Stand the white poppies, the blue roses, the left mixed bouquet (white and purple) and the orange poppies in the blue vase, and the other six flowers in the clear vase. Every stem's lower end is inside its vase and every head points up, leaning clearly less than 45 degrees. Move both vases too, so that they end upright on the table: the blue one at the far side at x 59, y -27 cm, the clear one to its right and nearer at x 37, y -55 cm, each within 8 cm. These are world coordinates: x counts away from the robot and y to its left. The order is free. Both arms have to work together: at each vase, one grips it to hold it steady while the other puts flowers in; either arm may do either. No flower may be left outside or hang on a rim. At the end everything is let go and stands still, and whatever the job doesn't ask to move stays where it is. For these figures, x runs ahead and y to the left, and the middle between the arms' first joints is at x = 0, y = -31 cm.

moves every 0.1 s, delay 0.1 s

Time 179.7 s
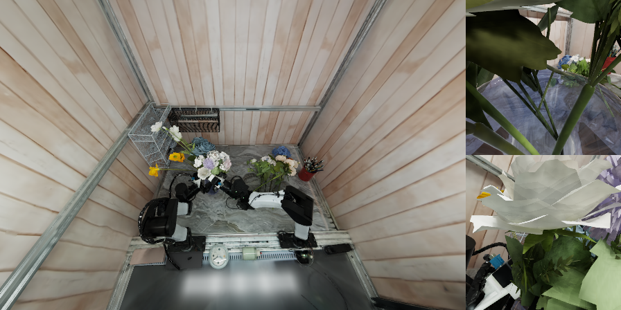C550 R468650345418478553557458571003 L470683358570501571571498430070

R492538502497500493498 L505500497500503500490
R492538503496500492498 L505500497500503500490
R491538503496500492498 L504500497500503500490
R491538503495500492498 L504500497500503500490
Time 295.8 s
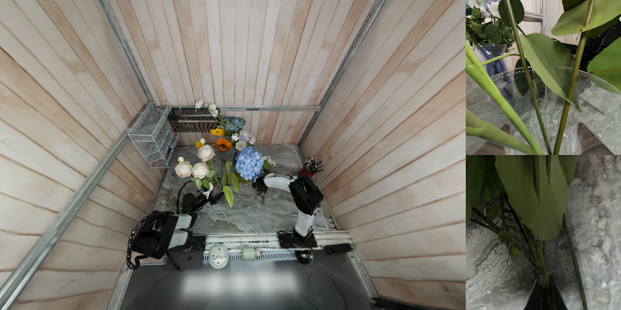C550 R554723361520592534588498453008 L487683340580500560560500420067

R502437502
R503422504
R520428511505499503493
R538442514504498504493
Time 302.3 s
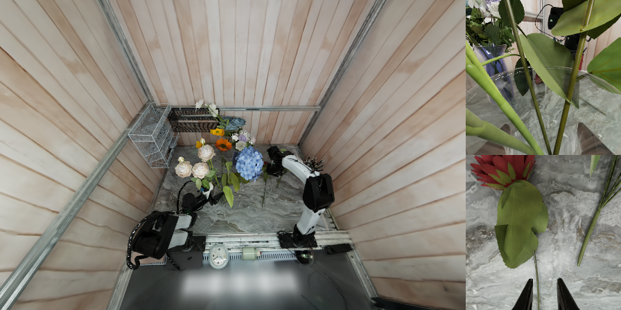C550 R570702372503599516596502472023 L487683340580500560560500420067

R490489499498500499500
R490489499498500499500
R490490498498500499500
R492489499
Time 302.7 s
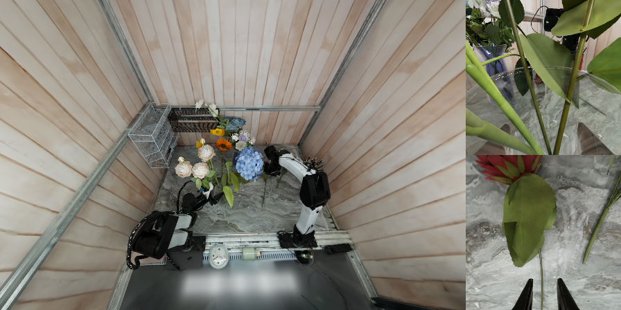C550 R567702373504599513596500473023 L487683340580500560560500420067

R495489498
R497488499
R499487500
R499487500
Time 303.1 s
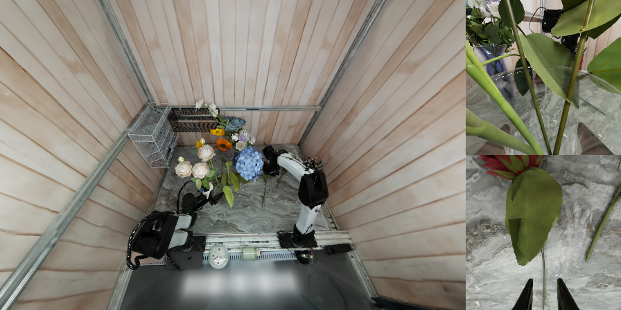C550 R566703372504599511596499474023 L487683340580500560560500420067

R498487501
R498487501
R498489501
R500492499
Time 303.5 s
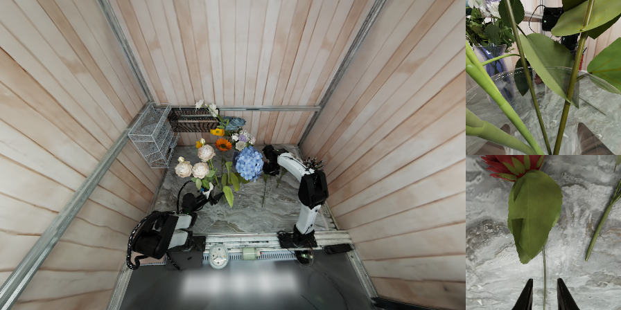C550 R565701372504599511596499473023 L487683340580500560560500420067

R501495499
R500495500
R500495501
R500496501
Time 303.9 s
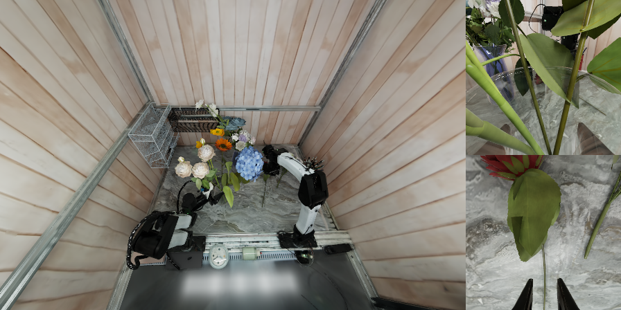C550 R565701372505599511596498472023 L487683340580500560560500420067

R500496501
R500496501
R500497500
R500497500
R500498500
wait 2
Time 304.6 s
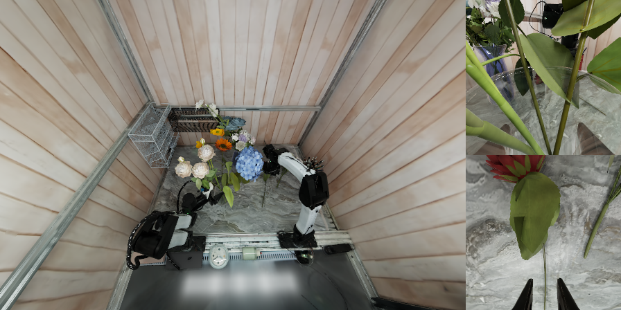C550 R565699372504599512596499472023 L487683340580500560560500420067

R500502499
R500502499
R500502499
hold
R500502499
hold
R500517501501497500500
R500532502502494499500
R499532502503493499500
R498532509505493500500
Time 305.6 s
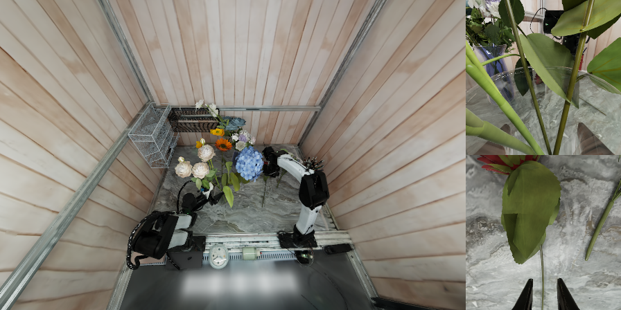C550 R566705370505599510597498474023 L487684340580500560560500420067

R497529515507494501500
R497531515506495500500
R498524512504496500500
R499524512503497500500
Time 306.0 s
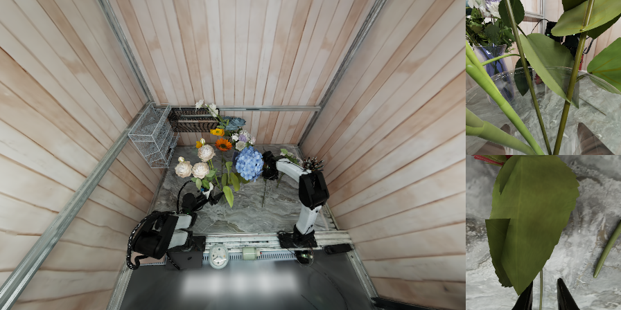C550 R566712371504599515598499479023 L487684340580500560560500420067

R500526510
R501528507
R501527506
R502524505
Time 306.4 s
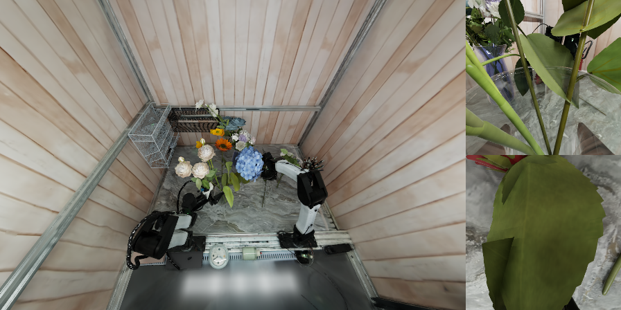C550 R565717373503598517598500480023 L487684340580500560560500420067

R502522505
R502521504
R502522503
R502522502
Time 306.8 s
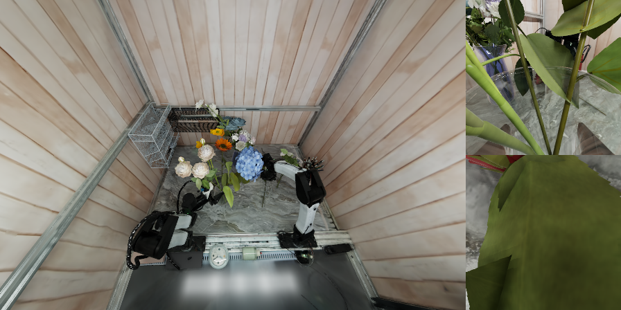C550 R564720375503598518598500481023 L487684340580500560560500420067

R503519501
R503516500
R503514500
R503513500
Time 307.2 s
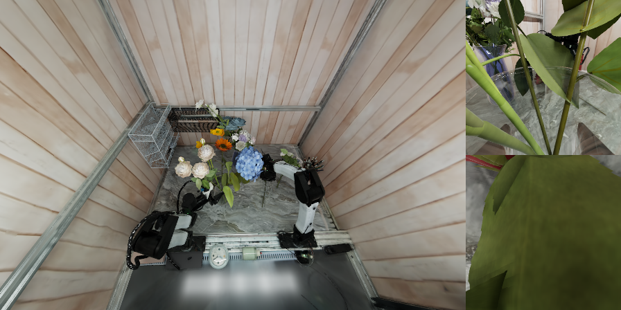C550 R564721375503598518598501481023 L487684340580500560560500420067

R503513500
R503513499
R503512499
R502508499
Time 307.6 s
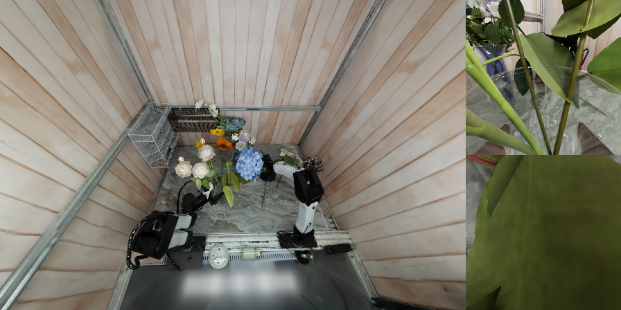C550 R565723375503598517598500481023 L487684340580500560560500420067

R501503501
hold
hold
R500501501500501500476
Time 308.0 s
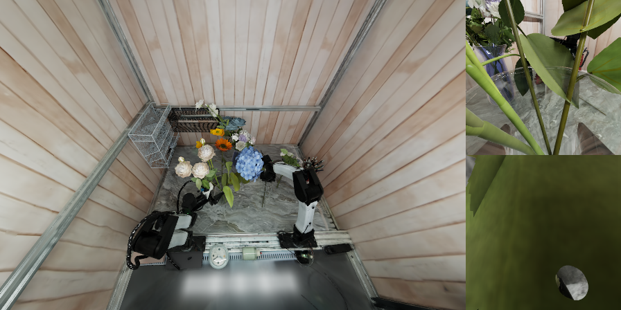C550 R565724374504599517598499482023 L487684340580500560560500420067

R500501501500501500476
R501502500499501500492
hold
hold
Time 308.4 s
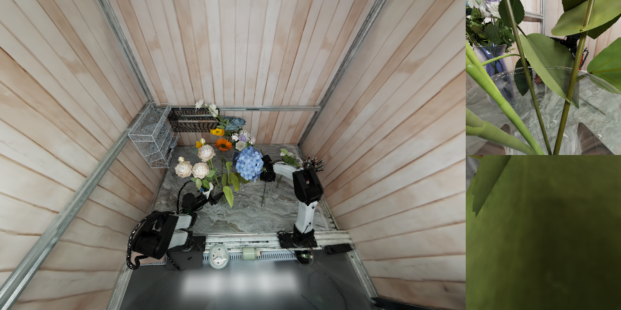C550 R565724375504598517598500482003 L487684340580500560560500420067

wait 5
R501475494
R501448488
R500424480502500500498
R497404476508499502498
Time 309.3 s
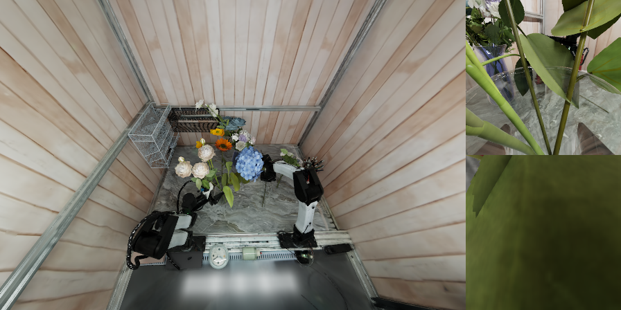C550 R566721373505599513598498482003 L487684340580500560560500420067

R495396470515497503498
R492400464519495503498
R491410458520494503498
R493417454521493502498
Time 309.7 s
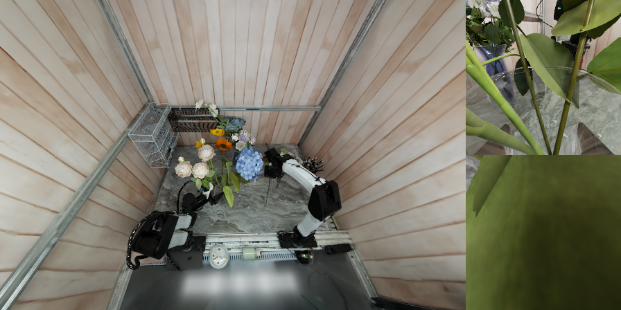C550 R564692366501596528599503485003 L487684340580500560560500420067

R495423452522493502498
R496425452524493502498
R496425452526494503498
R496425453527495504498
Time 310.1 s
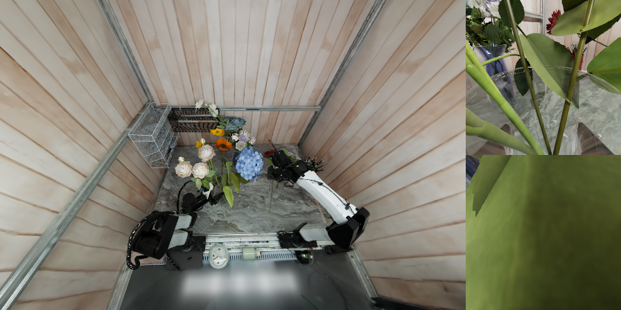C550 R560668352494587549600509498003 L487684340580500560560500420067

R492424456528495504498
R489420459529496505498
R484418463531497507498
R482420465532498508498
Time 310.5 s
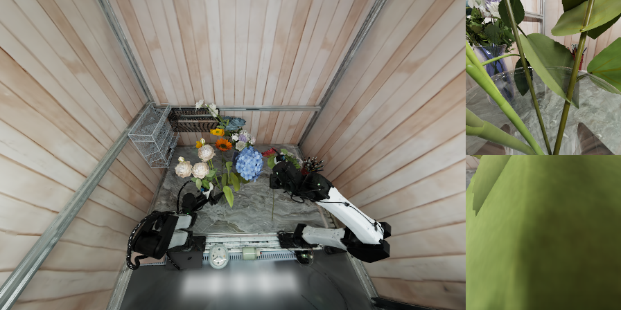C550 R552646336483571568598510515003 L487684340580500560560500420067

R478424469532500508498
R474426474532501509498
R466431480531502509498
R461436483530502509498
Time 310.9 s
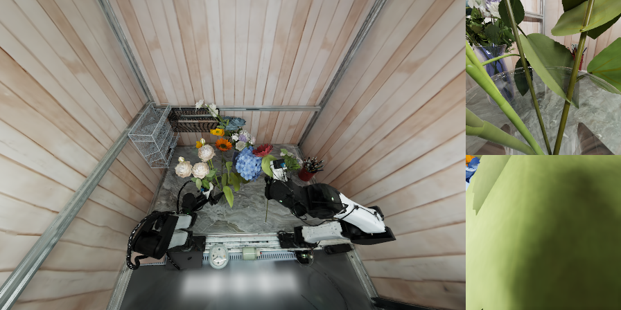C550 R537626323470549582595508530003 L487684340580500560560500420067

R455435486530501512498
R450434486530499514498
R444434491529497514498
R439437494528496514498
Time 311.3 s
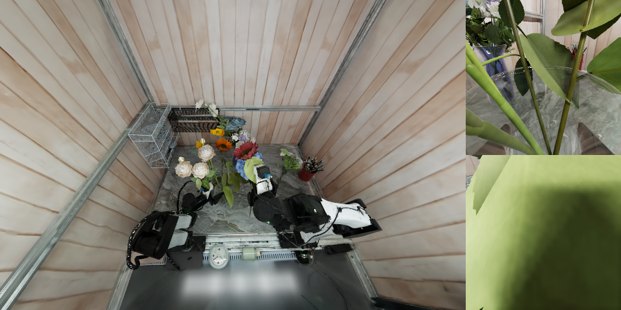C550 R518614317464523590593501537003 L487684340580500560560500420067

R436448512525496513498
R434456526523495513498
R445474547518495512498
R460488559513495512498
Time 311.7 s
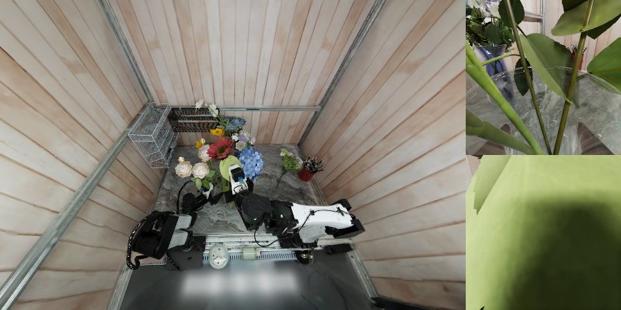C550 R496608322461503592592495539003 L487684340580500560560500420067

R474496559509493511498
R478497556506492513498
R484491532505491512498
R488486509504491510498
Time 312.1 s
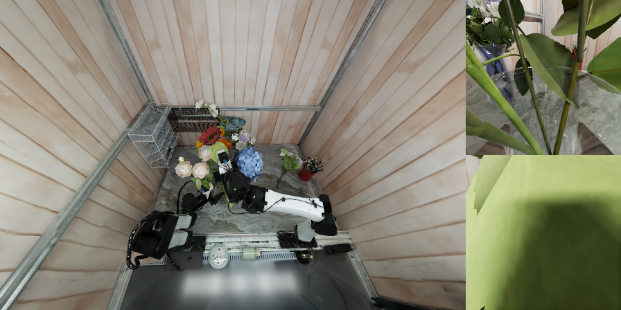C550 R487616346464497593593493536003 L487684340580500560560500420067

R494476492504491510498
R498472487504493511498
R501473488503494510498
R502474488503495510498
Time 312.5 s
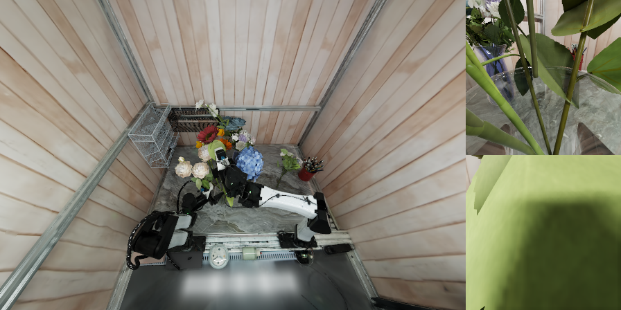C550 R485618349460496592592494539003 L487684340580500560560500420067

R503477490502496509498
R506480493502498507498
R508483496501499506498
R507488498501500504498
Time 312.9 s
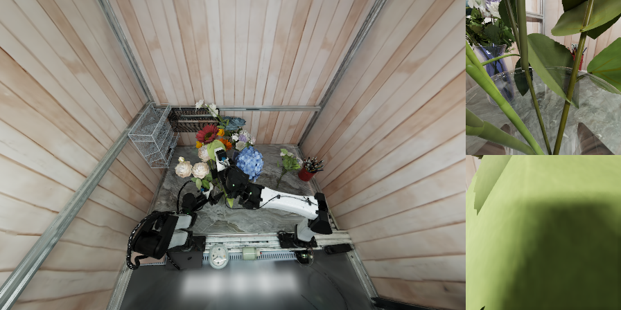C550 R484614347457492590590498543003 L487684340580500560560500420067

R504494499
hold
R498505501
R498505501
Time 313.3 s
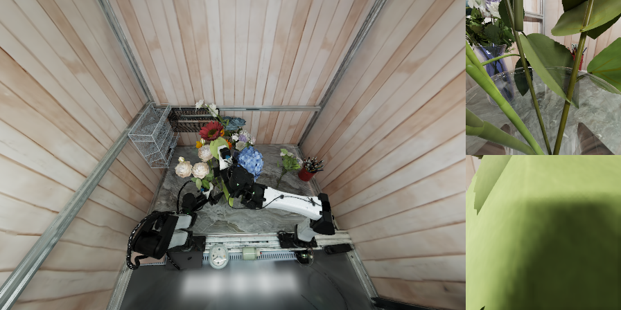C550 R486610346457490590590502543003 L487684340580500559559500420067

R498505501
R498505501
R498505501
R498505501
R498505501
R498505501
R498505501
R498505501
R498504501
R498504501
R498503501
R499503501
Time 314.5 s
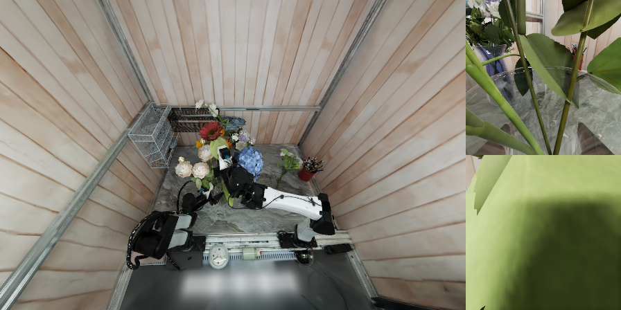C550 R486611346457490590590501543003 L487684340580500559559500420067

R499503501
hold
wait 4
R500515499498500499498
R499530498496500498498
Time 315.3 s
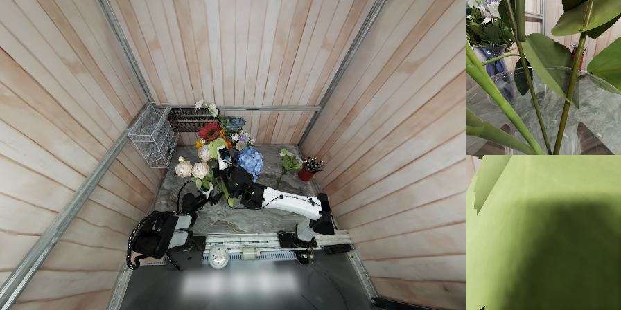C550 R485612346457491590590500543003 L487684340580500559559500420067

R500530497496500499498
R502528496497500502498
R503526494498500506498
R505518495499501507498
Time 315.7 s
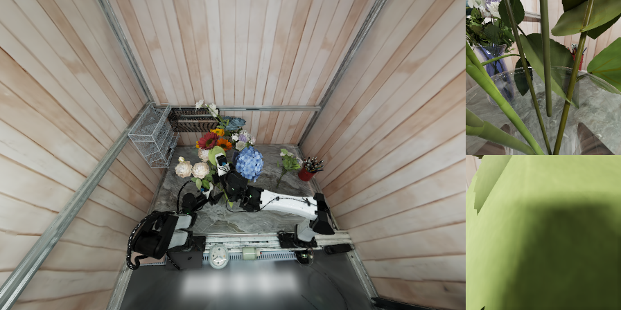C550 R484626346456498590590496544003 L487684340580500559559500420067

R507517495499502509498
R508516496500503511498
R508513497500502511498
R508517498499503511498
